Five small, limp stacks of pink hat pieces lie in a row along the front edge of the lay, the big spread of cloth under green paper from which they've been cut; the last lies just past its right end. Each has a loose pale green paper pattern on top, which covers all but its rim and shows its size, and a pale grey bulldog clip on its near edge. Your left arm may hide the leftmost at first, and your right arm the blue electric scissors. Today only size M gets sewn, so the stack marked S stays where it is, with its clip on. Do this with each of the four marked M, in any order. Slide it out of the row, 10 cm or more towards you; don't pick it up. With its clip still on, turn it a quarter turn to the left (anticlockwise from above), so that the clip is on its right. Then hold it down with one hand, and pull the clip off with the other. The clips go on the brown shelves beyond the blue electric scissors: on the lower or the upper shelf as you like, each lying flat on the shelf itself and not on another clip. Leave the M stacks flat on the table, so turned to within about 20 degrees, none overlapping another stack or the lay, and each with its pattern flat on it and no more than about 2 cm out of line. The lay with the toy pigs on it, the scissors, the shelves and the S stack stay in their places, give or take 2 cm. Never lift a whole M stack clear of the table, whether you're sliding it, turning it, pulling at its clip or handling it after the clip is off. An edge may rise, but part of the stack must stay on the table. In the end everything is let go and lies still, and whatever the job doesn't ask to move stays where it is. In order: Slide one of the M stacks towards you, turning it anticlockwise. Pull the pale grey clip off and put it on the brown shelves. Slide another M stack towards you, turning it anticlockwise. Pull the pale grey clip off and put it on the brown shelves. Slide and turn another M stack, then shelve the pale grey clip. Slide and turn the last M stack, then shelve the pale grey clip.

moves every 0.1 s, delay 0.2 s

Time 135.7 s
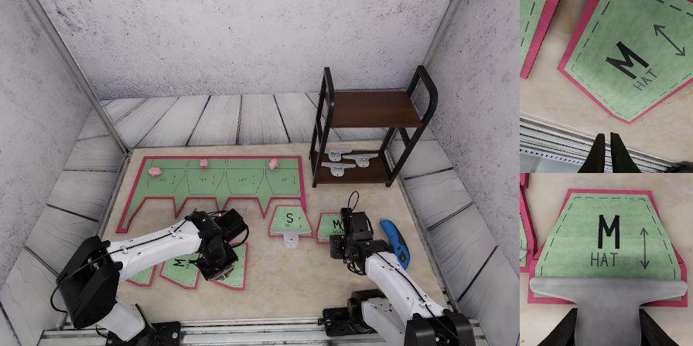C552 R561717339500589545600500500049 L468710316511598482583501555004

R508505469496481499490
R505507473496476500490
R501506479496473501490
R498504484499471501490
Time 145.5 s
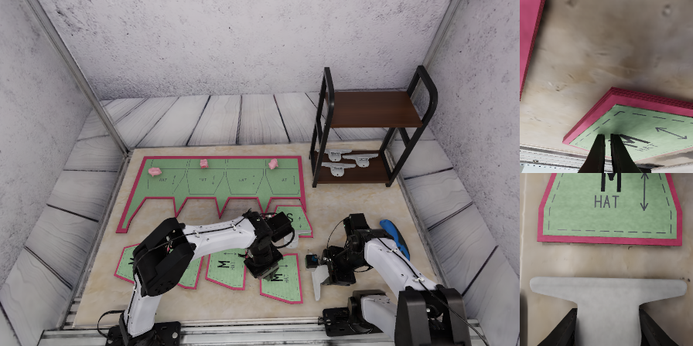C552 R544718319457590497495501600049 L501722318518594471583502556004

R502450504501502501490 L492506499500500503500
R514455515501512501490 L496495499500500501500
R525469522499522502490 L499484500500500499500
R533486528498529503490 L495472500
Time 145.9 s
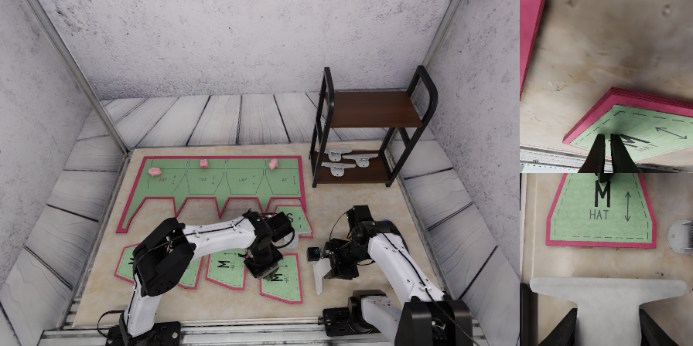C552 R545705324457590503499496600049 L501722318518594471583502556004

R534494534499530504490 L489461500
R534496541501532505490 L474458496
R535496548505533504490 L460458495
R536493553508534503490 L450464494
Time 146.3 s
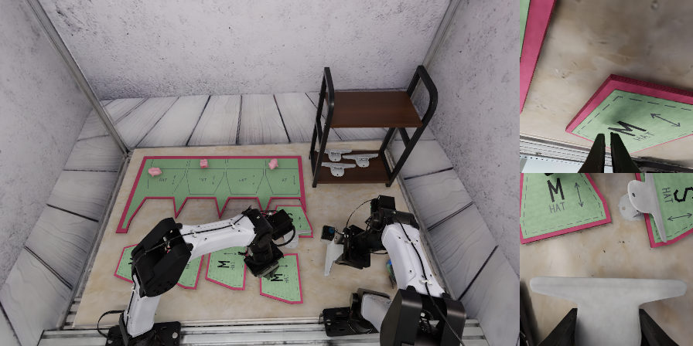C552 R557704332458590512531502595049 L500716317518594471583501556004

R537492555508535503490 L444472493
R539492557508536504490 L450480492498501502500
R541492558508537504490 L457484492499502502500
R542491559508538503490 L468489493
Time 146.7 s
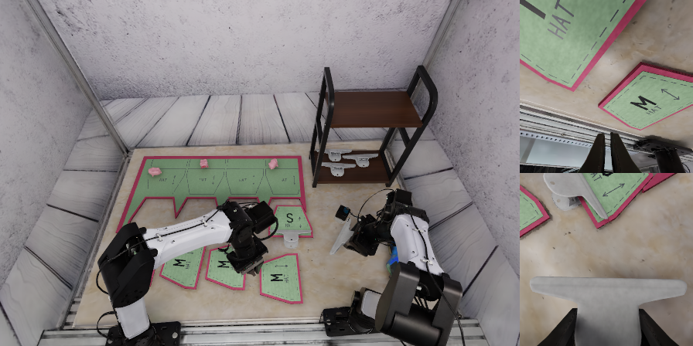C552 R568704345464589527561500579049 L487705317521594472582499558004

R544491560508538502490 L476492493
R547491563509539501490 L483495495
R550493564509540501490 L486497496
R551495568509540500490 L488498496
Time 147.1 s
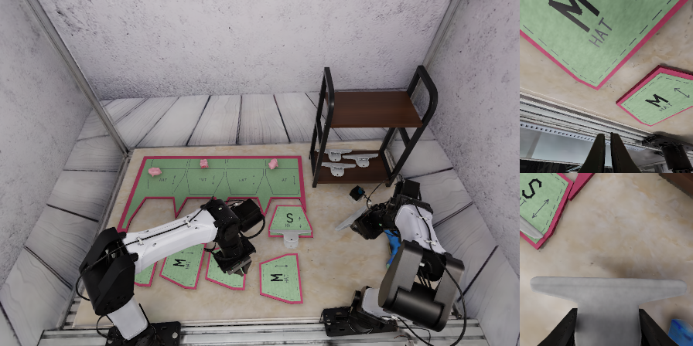C552 R578705359473588539584502554049 L482703315520594472582500557004

R551495572509539500490 L488498496
R545495570509534499490 L488497497
R537494564510528498490 L491497498
R525492550509520498490 L495498499
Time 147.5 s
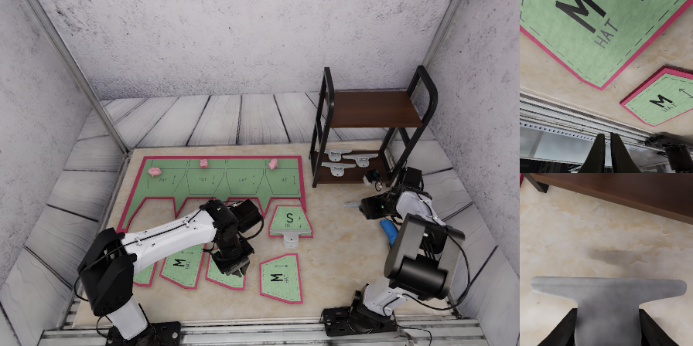C552 R590708376488588546598503520049 L480703315519594471583501556004

R518491538509515498490 L497500499
R512489527508510498490 L498501500
R508488521507506497490
R506488519507504497490
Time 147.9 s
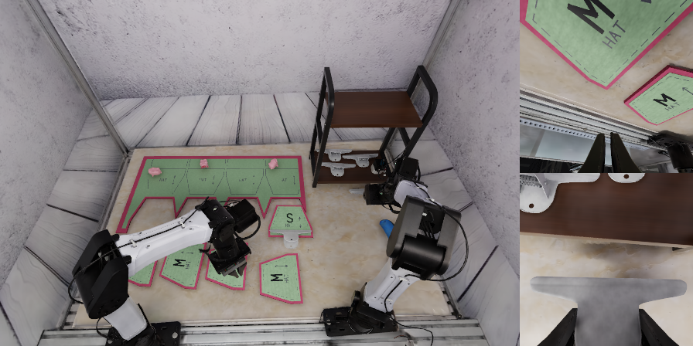C552 R595709385495587549600503505049 L479702314519594471583501556004

R505489518507502497490
R504490517507502498490
R503490517507502498490
R503491515506501498490
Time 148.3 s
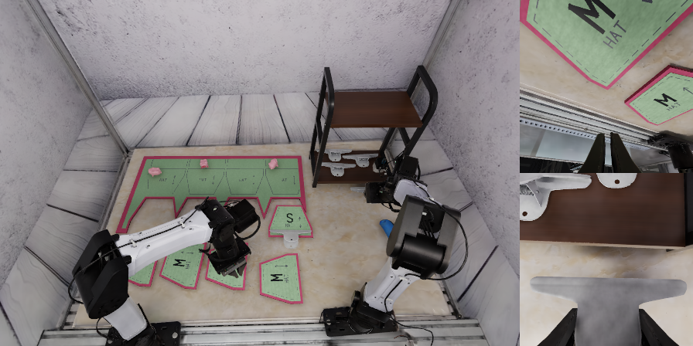C552 R596708386497587550600502503049 L479702314519594471583501556004

R503493511505501498490
R503496506503500498490
R502499502
R500500500
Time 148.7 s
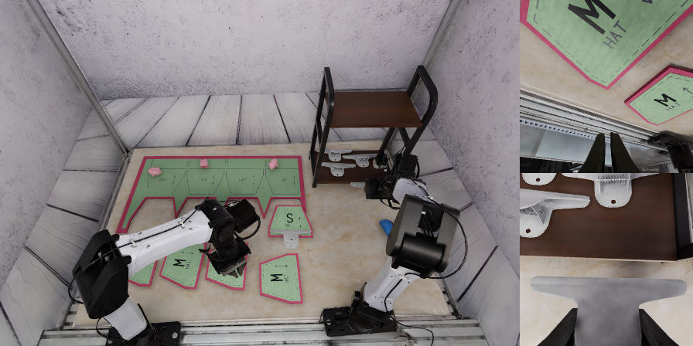C552 R596706390499584555600500502049 L479702314519594471583501556004

hold
R499501499
R499501499
hold
R499501499
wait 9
R501502514
R503503528500499500490
R503502527
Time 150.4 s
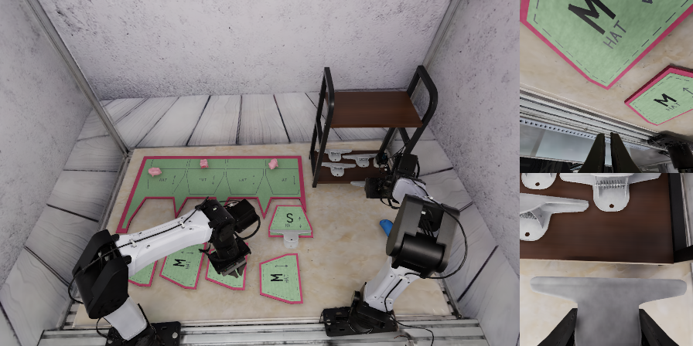C552 R596706390499584555600500502049 L479702314519594471583501556004

R503501525501499500490
R504499521
R505498524501500500490
R503499520
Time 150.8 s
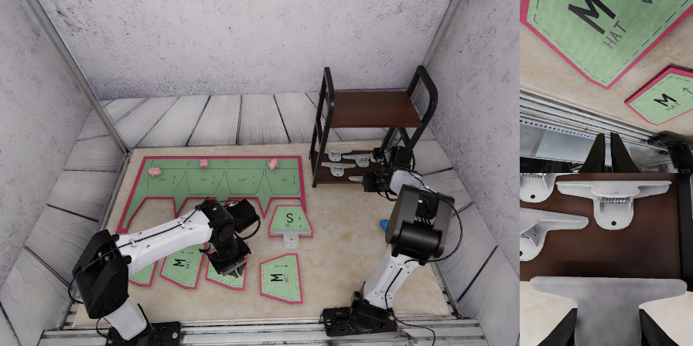C552 R597708399498584554600500504049 L479702314519594471583501556004

R501502515498500501490
R501503511497500501490
R501504509496500501490
R501505507496501501490
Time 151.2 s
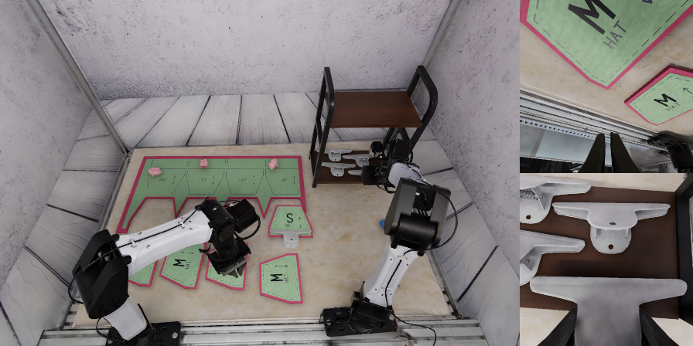C552 R597708406497584554600499506049 L479702314519594471583501556004

R500504504496501501490
R500506503495501501490
R500507503494501501490
R501507502493501501490
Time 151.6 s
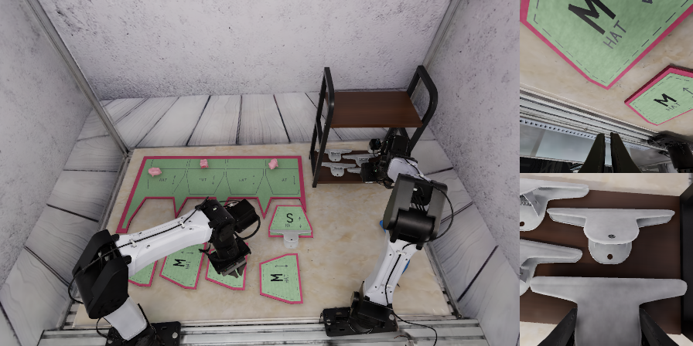C552 R597709409497586551600500506049 L479702314519594471583501556004

R500506500495501501490
R499506496496501501490
R499506495497501501490
R499506495497501501490
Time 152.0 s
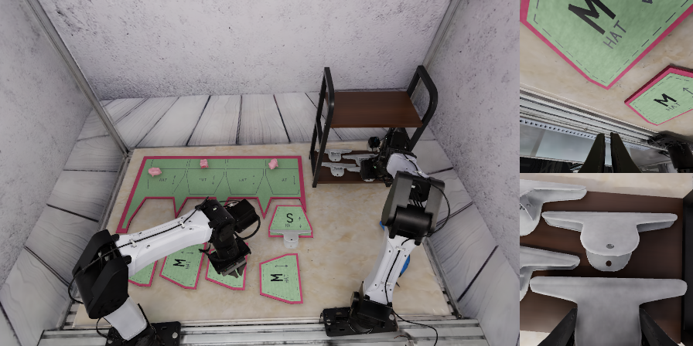C552 R598709410497587549600500506049 L479702314519594471583501556004

R499506495497501501490
R499506495497501501490
R499505496
R499505496
R499505497
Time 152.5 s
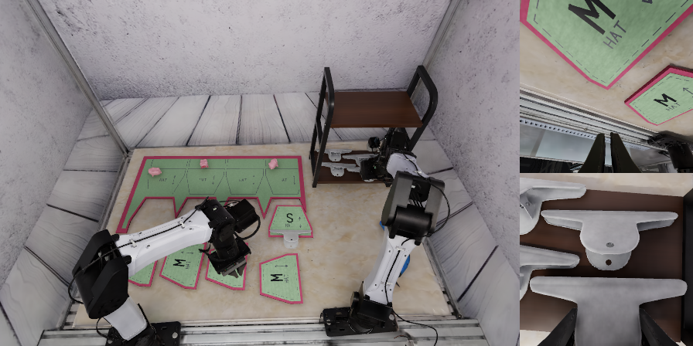C552 R598709410498588548600499506049 L479702314519594471583501556004

R499505498
R499504498
R499504498
R499504498
R499504498
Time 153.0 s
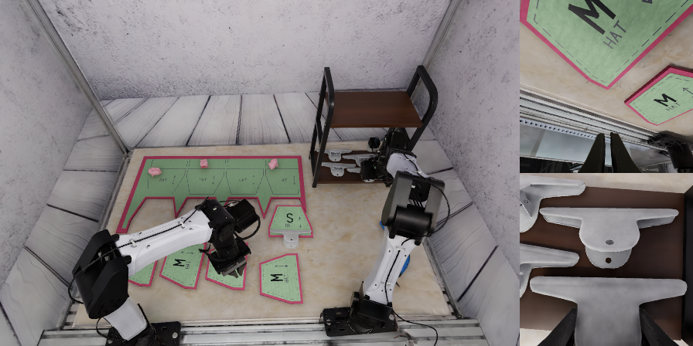C552 R598710410498588547600500505049 L479702314519594471583501556004

R499504498
R499503498
R499503498
R499502498
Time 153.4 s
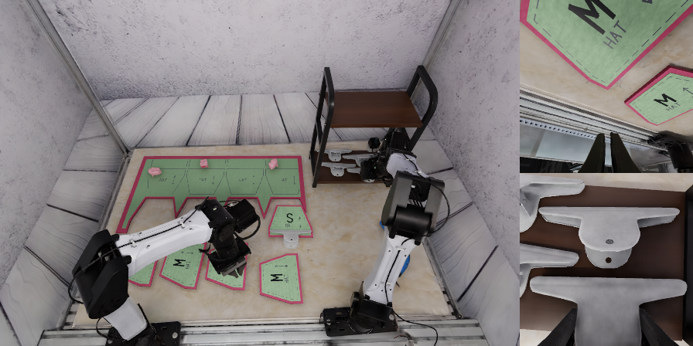C552 R598710410498588547600500505049 L479702314519594471583501556004

hold
hold
R499501499500500500515
R500501499500500500515
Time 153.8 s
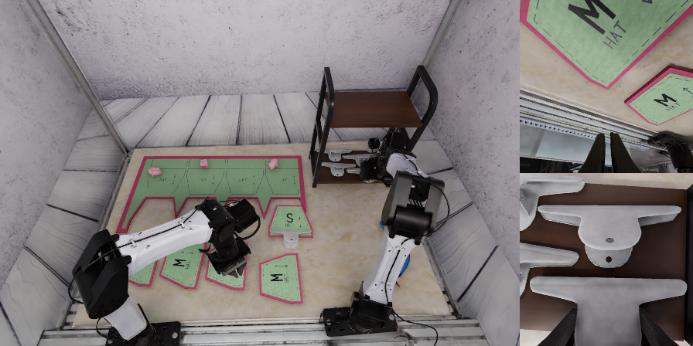C552 R598710410498588547600500505049 L479702314519594471583501556004

R500500500500500500511
R501494504
R502494504
R502494504
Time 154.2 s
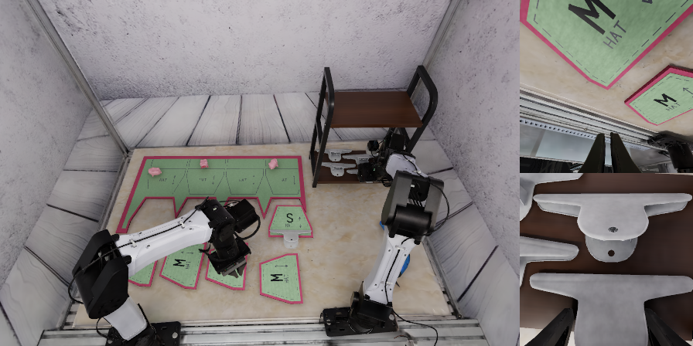C552 R597712408497590544600501505063 L479702314519594471583501556004

R501491502
R501488499
R500485487
R500482475
R496479461
R495477455
R497474461504499498500
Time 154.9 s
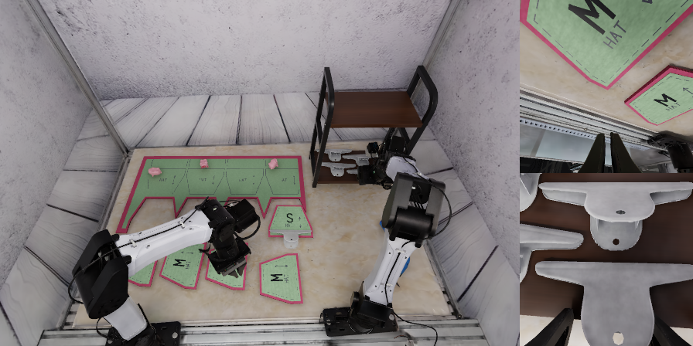C552 R595712401496590543600502505063 L479702314519594471583501556004

R499472468506499498500
R500475481507498498500
R500480488506498498500
R502483497505498498500
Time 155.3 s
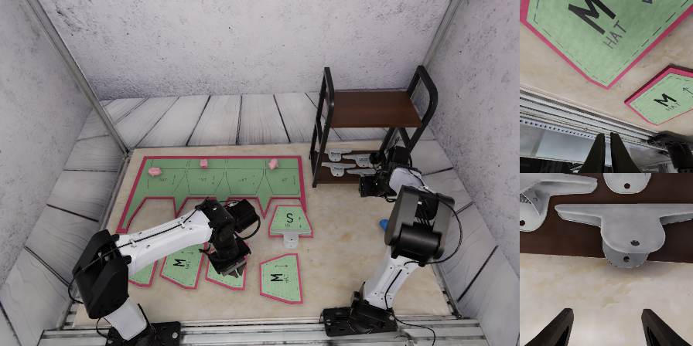C552 R593709388497591542600502504063 L479702314519594471583501556004

R503485501505498498500
R504485502505499498500
R504485502505499498500
R504485502505499498500
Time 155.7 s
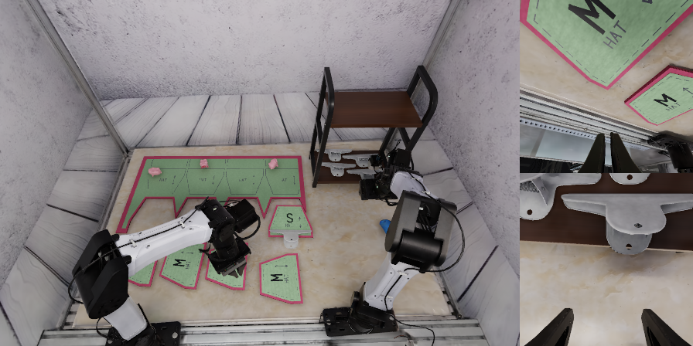C552 R593708387497591542600502504063 L479702314519594471583501556004

R504485502505499498500
R504486502505499498500
R503490502504499499500
R501496502
hold
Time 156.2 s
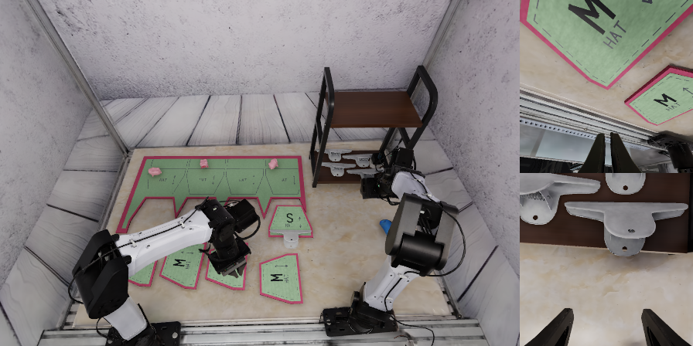C552 R594704387498589546600500505063 L479702314519594471583501556004

hold
hold
hold
hold
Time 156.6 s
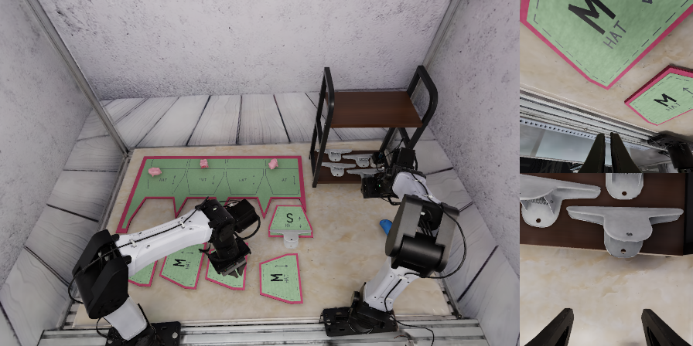C552 R594704387497589546600500506063 L479702314519594471583501556004

hold
hold
L500500500500500500540
L501500500500500500540
L500500500500500500540
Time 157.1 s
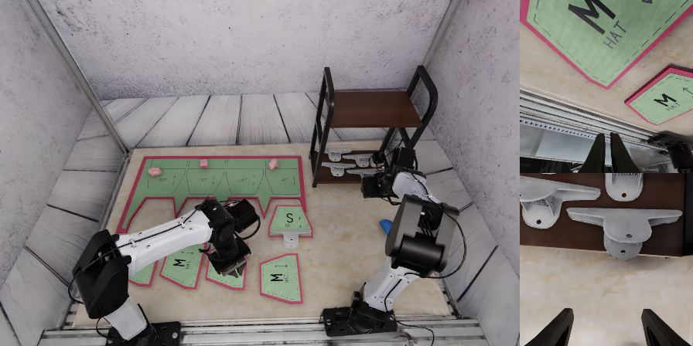C552 R594704387497588547600500506063 L479702314519594471583501556023

L500500500500500500521
L500500500500500500511
hold
hold
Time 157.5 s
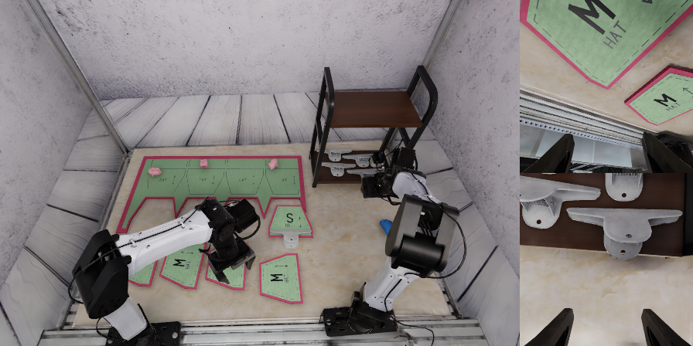C552 R594704387497588547600500506063 L479702314519594471583501556063

hold
hold
hold
hold
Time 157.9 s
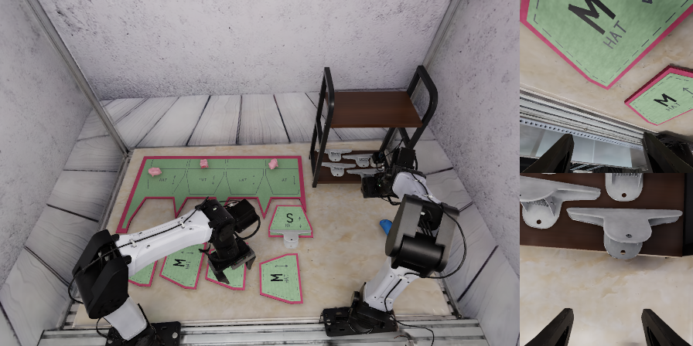C552 R594704387497588547600500506063 L479702314519594471583501556063

hold
hold
hold
hold
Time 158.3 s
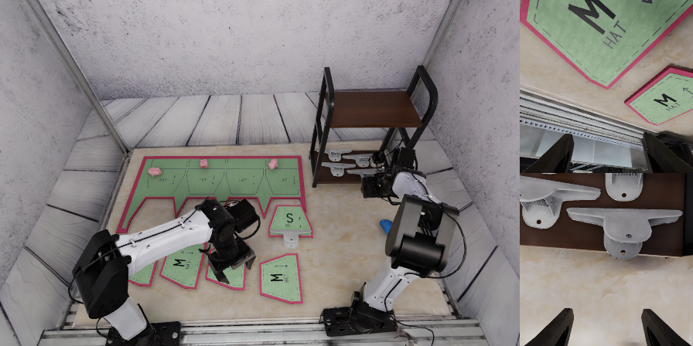C552 R594704387497588547600500506063 L479702314519594471583501556063

hold
hold
hold
hold
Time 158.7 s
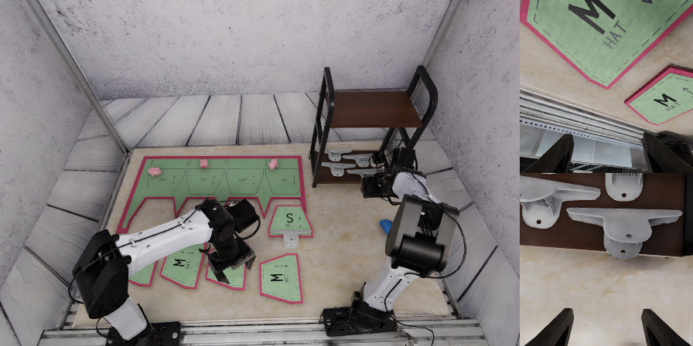C552 R594704387497588547600500506063 L479702314519594471583501556063

done
